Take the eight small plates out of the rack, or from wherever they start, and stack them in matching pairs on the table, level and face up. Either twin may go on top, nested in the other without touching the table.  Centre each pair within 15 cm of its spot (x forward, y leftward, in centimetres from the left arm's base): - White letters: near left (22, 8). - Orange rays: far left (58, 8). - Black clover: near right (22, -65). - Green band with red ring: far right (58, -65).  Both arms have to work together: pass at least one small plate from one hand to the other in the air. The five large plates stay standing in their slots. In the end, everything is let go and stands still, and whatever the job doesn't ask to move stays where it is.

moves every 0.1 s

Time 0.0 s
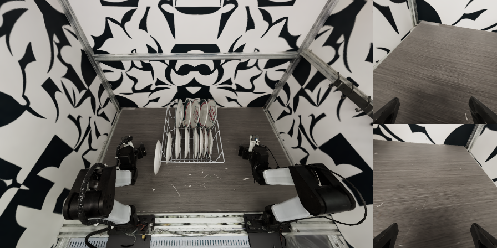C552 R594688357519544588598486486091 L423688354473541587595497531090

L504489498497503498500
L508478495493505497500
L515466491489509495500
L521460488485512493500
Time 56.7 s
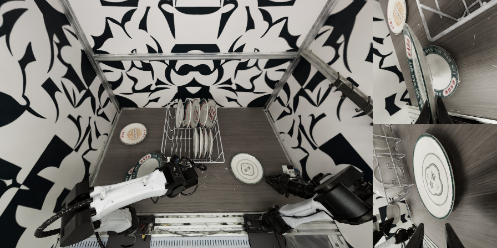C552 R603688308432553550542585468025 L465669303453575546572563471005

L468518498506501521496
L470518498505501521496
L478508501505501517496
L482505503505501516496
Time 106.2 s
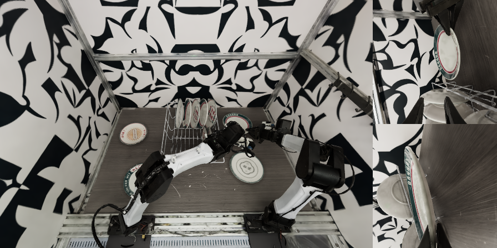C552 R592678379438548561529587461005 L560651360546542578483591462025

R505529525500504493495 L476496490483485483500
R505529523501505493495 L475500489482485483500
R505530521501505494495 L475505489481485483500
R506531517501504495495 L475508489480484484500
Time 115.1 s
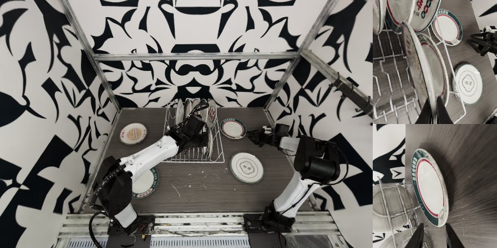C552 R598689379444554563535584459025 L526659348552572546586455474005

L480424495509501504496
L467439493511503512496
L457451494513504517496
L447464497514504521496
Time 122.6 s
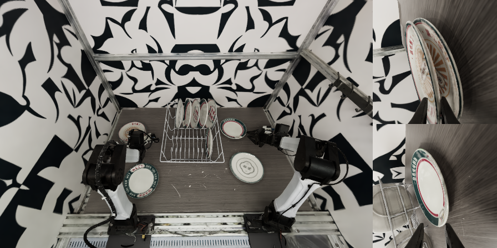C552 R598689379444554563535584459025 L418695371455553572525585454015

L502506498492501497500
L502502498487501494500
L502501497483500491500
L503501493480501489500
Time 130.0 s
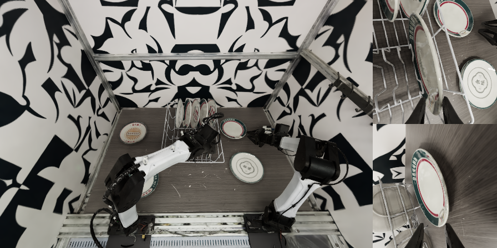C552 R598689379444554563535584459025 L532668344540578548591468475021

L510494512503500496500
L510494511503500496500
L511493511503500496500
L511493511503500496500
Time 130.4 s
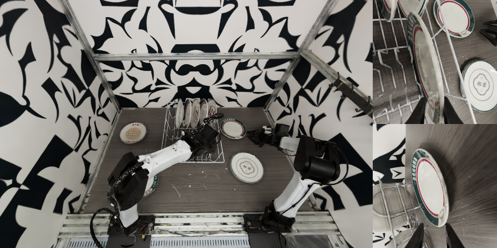C552 R598689379444554563535584459025 L533670345540578548591468475021

L509491510503500496500
L508489509503499496500
L507488508504499496500
L507488507503499497500
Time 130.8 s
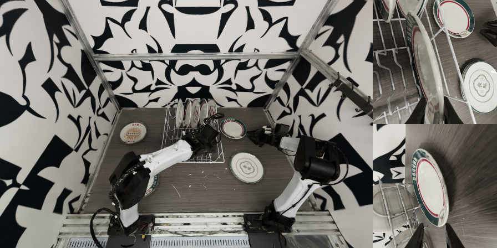C552 R598689379444554563535584459025 L534670346541578548591468475021

L507488507503499497500
L506489507503499497500
L504491505503499498500
L502495503
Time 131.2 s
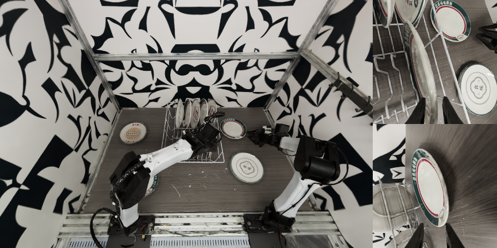C552 R598689379444554563535584459025 L535668347542576550591466474021

L501497502
L501497501
L501498501
hold
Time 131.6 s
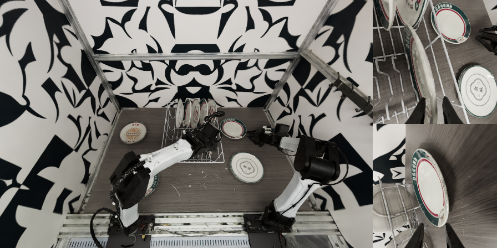C552 R598689379444554563535584459025 L535668348542575551591466475021

hold
hold
hold
L500500500499500499479
L500500500499500500479
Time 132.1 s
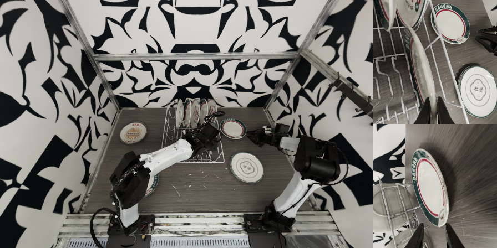C552 R598689379444554563535584459025 L535667348542575551591466475006

L501500499499500500493
hold
hold
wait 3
L494497499500501493496
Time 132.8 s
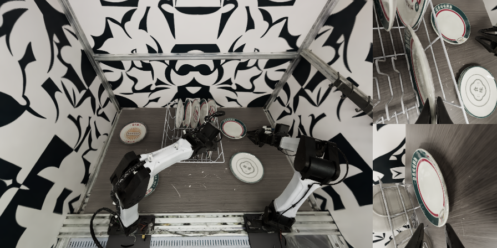C552 R598689379444554563535584459025 L535667348542575551591467475005

L488494499500501487496
L486488499500501485496
L487482498500501485496
L493468497500501490496
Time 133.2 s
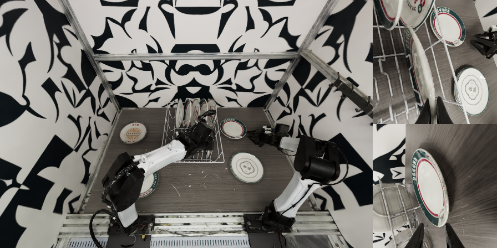C552 R598689379444554563535584459025 L532667348550571549587456476005

L496454496501501493496
L498440497503501495496
L498428500505500495496
L498434500506500495496
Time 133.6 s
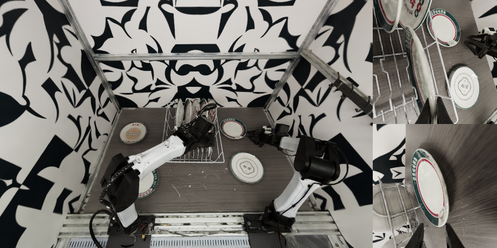C552 R598689379444554563535584459025 L532658348551572547586454477005

L499436499507503498496
L501438498508506502496
L502446499508507503496
L506455503512511507496
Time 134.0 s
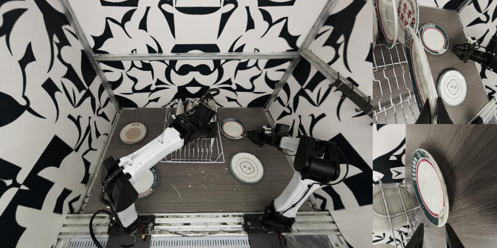C552 R598689379444554563535584459025 L533639349553569550585455472005

L508471504514514513496
L511480505517517516496
L513479506520518517496
L513477507522519516496
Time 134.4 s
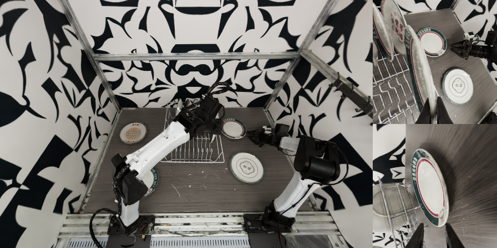C552 R598689379444554563535584459025 L537634351551570550584471455005

L514473511524519514496
L514475512525518513496
L514478513526518514496
L516480513526518514496
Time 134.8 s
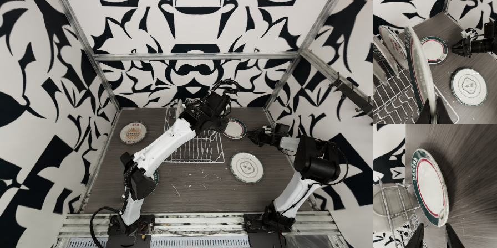C552 R598689379444554563535584459025 L542631354550568553577492437005

L517480514527518513496
L518481515527518513496
L518480515527517513496
L521478517529517512496
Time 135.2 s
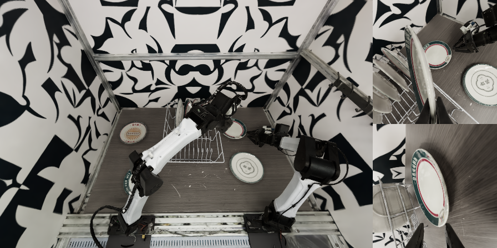C552 R598689379444554563535584459025 L546631358550566556565515425005

L521479516529517511496
L521480515529517511496
L523479516529516510496
L524480517530516510496
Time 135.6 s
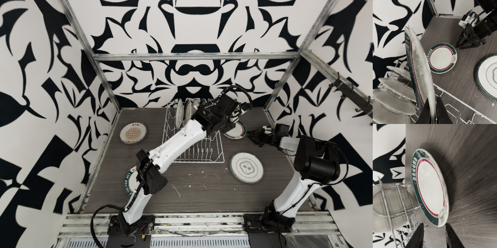C552 R598689379444554563535584459025 L551634361549563559547538420005

L525481517530516510496
R502487498500499501500 L524483516531515510496
R505475497499497501500 L524486516530515510496
R509460494499496501500 L522489515529513509496
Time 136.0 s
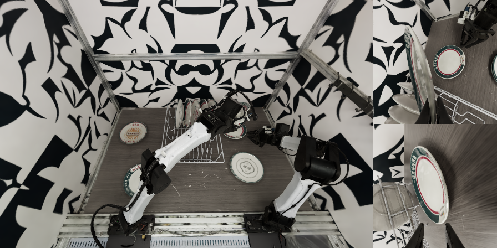C552 R598687379443555561534584457025 L556636364551558564527560424005

R513449493501496500500 L521494514526512509496
R512452488500496501500 L518497513523510508496
R508458482499495502516 L517498512523509508496
R506463477498495503516 L516499511523509508496
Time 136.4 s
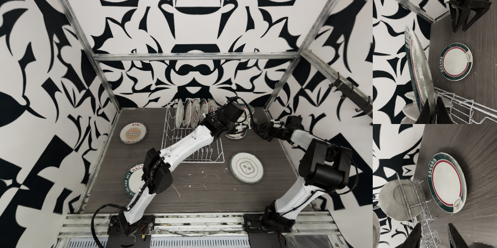C552 R603672378441553561536585461036 L560641366551555566509573432005

R505467476498495503509 L515497510522508506496
R504462474500496502500 L515497510522509506496
R503459474502497502500 L515499511523509507496
R501463475503497502500 L514497510521507506496
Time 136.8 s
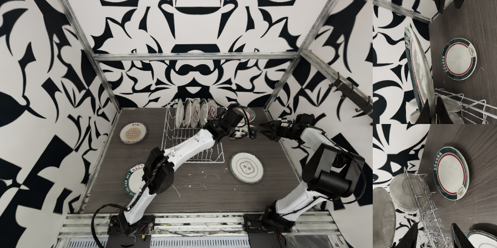C552 R606662371439552560536585461041 L562647367551552569493582443005

R500462475504498503500 L513499511521507507496
R500461474504499503500 L513501510522508508496
R499467477503500503500 L511498509520507507496
R497464475505500503500 L510495509518506505496
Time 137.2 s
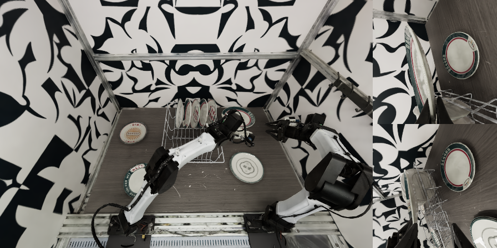C552 R607651364439549562534587465041 L564654369550551571478586454005

R496465476505500503500 L510490509516504503496
R496470477505499503500 L509486508514503501496
R488479486504499503500 L508484506512502499496
R482488494503498503500 L507482505510501497496
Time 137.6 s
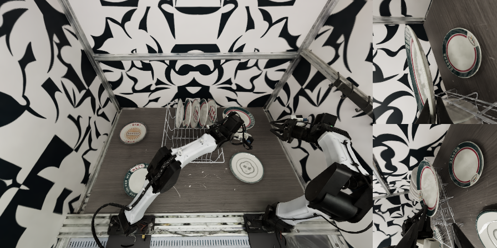C552 R606642359439545566534589470041 L565656370549549572471587460005

R481494498502498503500 L507480504508501495496
R483498503501498503500 L506480503507500495496
R488501506 L506480503507500494496
R491502507 L506480503507500494496
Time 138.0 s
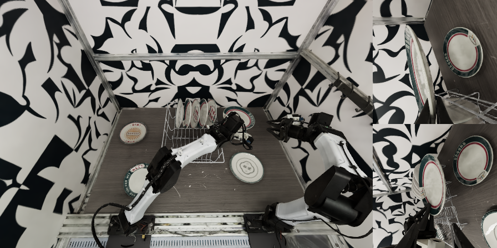C552 R602641360437543565533590472041 L565656371549548573470588462005

R492504506 L506481503506500494496
R493504506 L505484502505500495496
R494506507 L503488502504500496496
R494506507 L501492501502500498496
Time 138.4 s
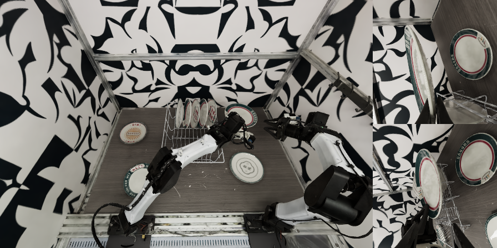C552 R599642362436542565532591473041 L567653371551543575473590466005

R497506505 L500495500
R499506503 L499496500
R501505502 L499496500
R501506501 L499496500
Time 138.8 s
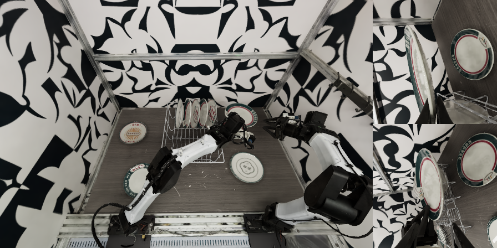C552 R598642362436541565532591473041 L567652371551543575474590466005

R501506501 L499496500
R501506501 L499496500
R501505501 L499496500
R500504500 L499496500
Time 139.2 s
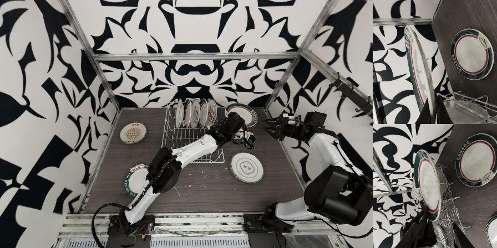C552 R599643363437542565532591472041 L567652371551543575474590466005

R500503500 L499496500
L499497500
L499496500
L499496500
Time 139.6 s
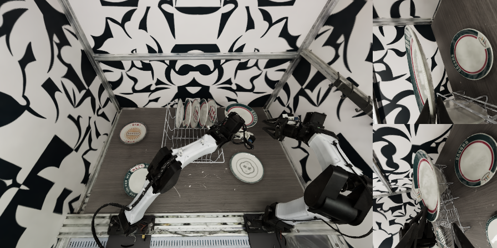C552 R599643363437542565532591472041 L567653371551543575473590466005

L500496500
L500495500
L500495500
L500495500
L501495500
R495505504500500501500 L501495500
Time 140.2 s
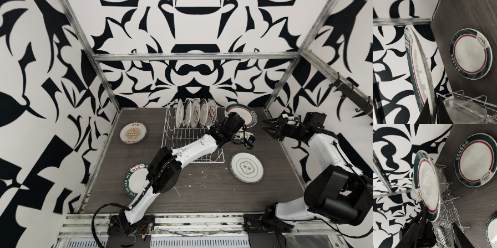C552 R598643363437542565532591472041 L567653371551543574473590466005

R491510508499500502500 L500495500
R487515511499500503500 L500498500
R487516513499501503500
R489516515499502503500
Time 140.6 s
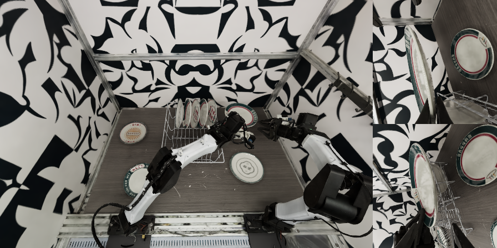C552 R593647365435541564530591471041 L567652371551543575473590466005

R491514516
R495509514
R497507513
R498506511
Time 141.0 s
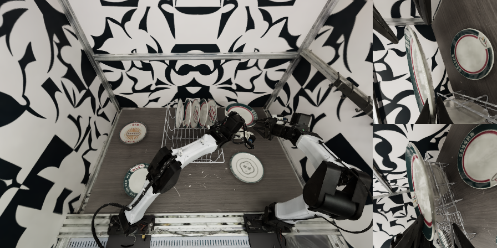C552 R590649368435540564528591471041 L567652371551543575473590466005

R497508510
R497509509
R497509509
R497509509
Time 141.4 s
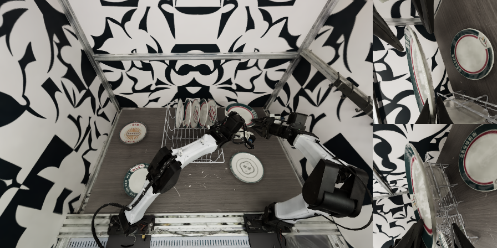C552 R589650370435540565528592471041 L567652371551543575473590466005

R497508508
R499508506
R501506504
R502506503
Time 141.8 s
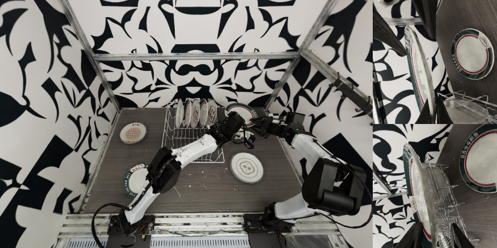C552 R588651371435540565528592471041 L567652371551543575473590466005

R502506503
R502506502
R501506502
R501505501
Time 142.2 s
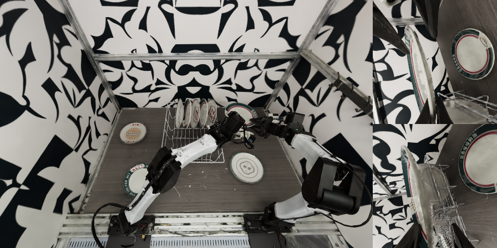C552 R588652372436541565528591471041 L567652371551543575474590466005

R501503501
hold
hold
hold
hold
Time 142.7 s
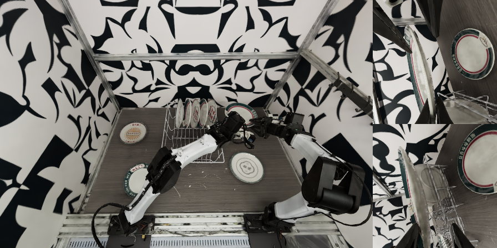C552 R588653372436541565528591470041 L567652371551543575474590466005

R500500500500500500460
R500500500500500500460
R500500500500500500481
R501502500499500499495 L500497501
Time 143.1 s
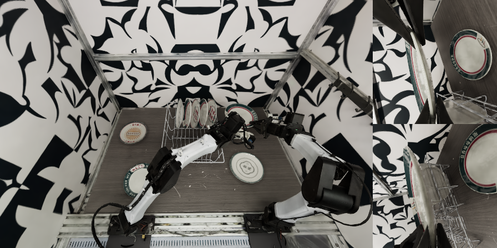C552 R588652372435540565527592471006 L567652371551544574473590465005

R501502500499500499495 L500497501
R501502500499500499495 L500498501
R501502500 L500497501
R501502500 L500498501
L500498500
L500498500
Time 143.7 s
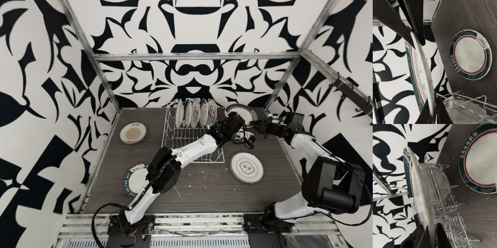C552 R588652372435540564527592471006 L567652371551544574474590465005

L500498501501500499522
L500497501502500500522
L500497501501500500516
R501496501
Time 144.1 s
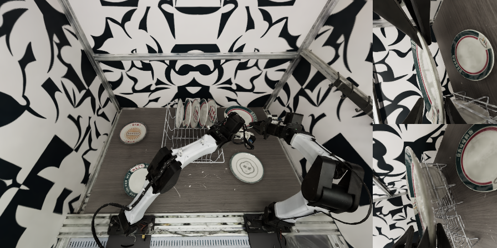C552 R588654372435542563527591468005 L567652371552542574473591467026

R501495501503500499495
R500495501503500499495
R500495501 L493495491
R500495501 L487490482
R500496501 L481486476
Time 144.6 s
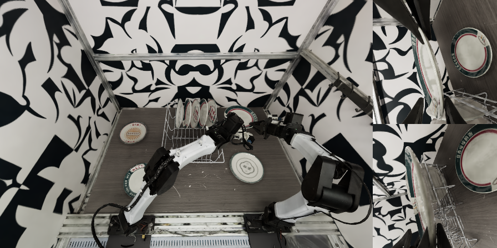C552 R588654372436542564528591468005 L564650369551542575473591467026

R499495500 L483485473
R504503507499500499495 L486486473499500499511
R506509514497500499495 L487500473496501503511
R507519519496502499495 L487520473492501508518
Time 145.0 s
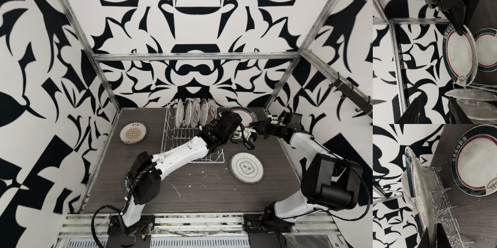C552 R590658374438546564531589466005 L559629361555529578484596476039

R506525521497504499495 L486533473490500511513
R506526519499504499495 L486537473489500512518
R504526520501504499495 L485536473488501513511
R503530519501503500495 L490539481488501512506
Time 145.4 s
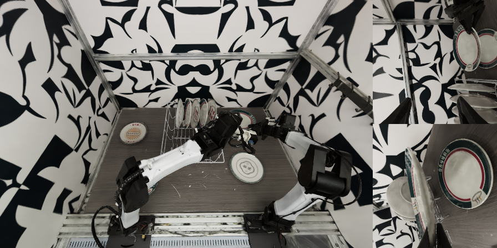C552 R593669379443551564533586460005 L554623354555528579485596477059

R503532518 L494546489488500513500
R501520514501501502495 L499555494488500513500
R498515513502501502495 L502562495488501515500
R495510512502501502495 L503561495488501514500
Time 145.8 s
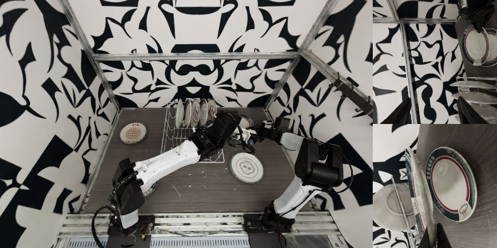C552 R594678382446554565533584457005 L553621353555527579486596477059

R494511512502501502495 L503560495488501514500
R494512509 L503555496489501513500
R494511507501502502495 L503546498491501511500
R495508505501502502495 L502537499493501509500
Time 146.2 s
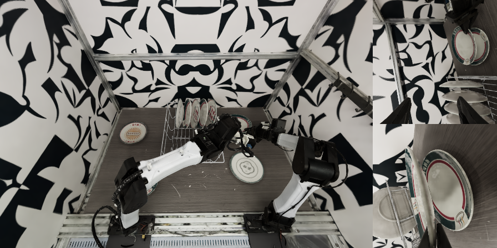C552 R594683384448555565534583456005 L553631352552537577478593470059

R495506505501502502495 L500522499495501506500
R495505506502502503495 L499507499498501502500
R495505505502502503495 L500497499
R495506505501501503495 L500494500
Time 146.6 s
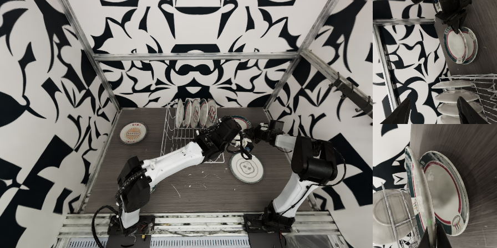C552 R593686384450556566534583455005 L553636352551543575474590466059

R494505505501501503495 L500494500
R495501505501500503495 L500494501
R495498504502500504495 L500494501
R496496504502500504495 L499495501
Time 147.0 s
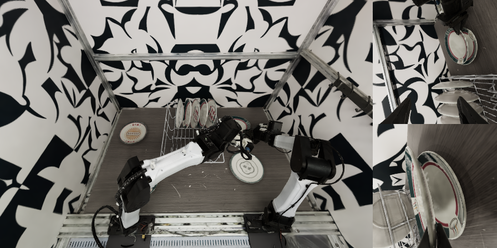C552 R593688384451556566534583455005 L553636351551543575474590466059

R496496503502500504495 L500495500
R495497503501500504495 L500494500
R495497502501500504495 L500495500
R496497502501499503495 L500495500
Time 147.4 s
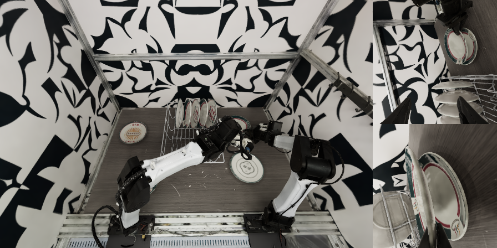C552 R593688385451555567533583455005 L553636351551543575474590466059

R496498501501499503495 L500495500
R496499500 L499495500
R497498500 L499496500
R498499500 L499496500
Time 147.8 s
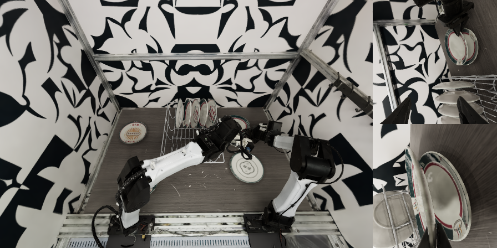C552 R592687385450554567531584456005 L554636352551542575474591467059

R498499499 L499497500
L499497500
L499497500
L499497500
L499497500
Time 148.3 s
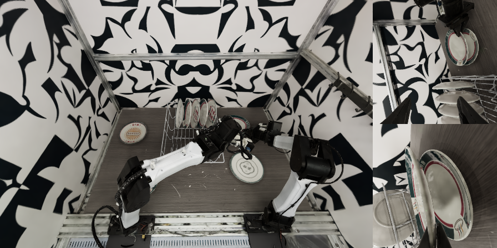C552 R592687385449554567531584456005 L554636352551542575474591467059

L499498500
L500498499
hold
hold
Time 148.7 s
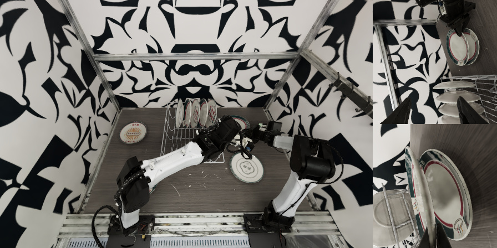C552 R592687385449554567531584456005 L553635352552541575475591467059

hold
R498509501502501501495
R496518501503502502495
R496523501503502502495
R498523503
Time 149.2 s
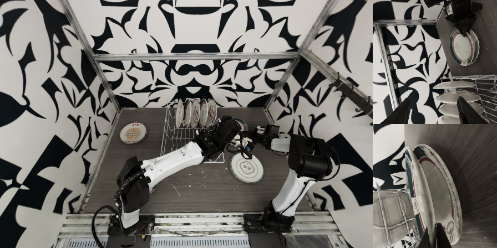C552 R590692384448553568529585456005 L553635352552541575475591467059

R501510505
R503501506503501499495
R503501504501501499514
R503501503501501499510
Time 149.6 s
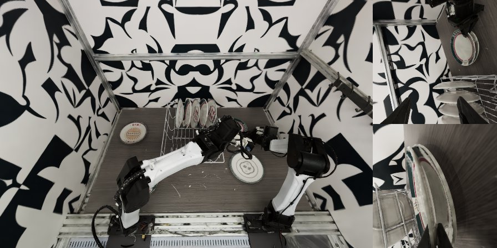C552 R590694385448550569529586459011 L553635352552541575475591467059

R503502503500501500508
R503503501
R503504501
R502504501
